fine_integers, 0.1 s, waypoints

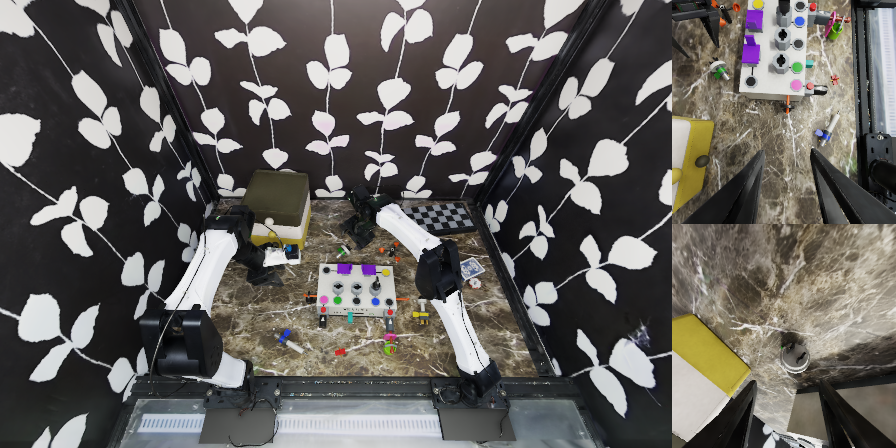R 463 7 85, 17 32 -93, -69 -64 -34, 64. L 259 215 196, 2 -51 -86, -100 -4 0, 50. Camera -118 68 886, 63 -1 -77, 0 -100 1
46276,685,8473,-25558,10787,-424,6408,25946,21547,19620,19613,-18903,5305,5011

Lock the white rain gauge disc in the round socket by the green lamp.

45448,593,7658,-25851,10971,18,6432,25938,21625,19561,19662,-18980,5231,5116
